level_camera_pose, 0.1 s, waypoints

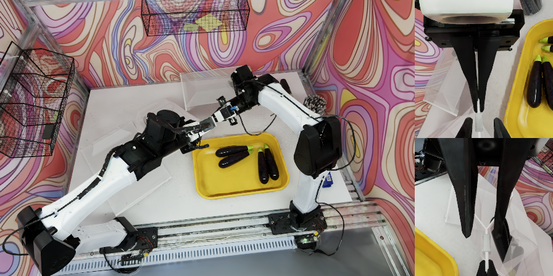R -16 620 424, -88 33 -33, -47 -53 71, 2. L -40 598 388, 57 49 66, 42 52 -74, 17. Camera 865, -2 86 50, 100 3 0
R496655356412533467453447571002 L490650347557549566542552426017

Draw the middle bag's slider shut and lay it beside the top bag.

R496655356412533467453447571000 L490651349556547568544553428018
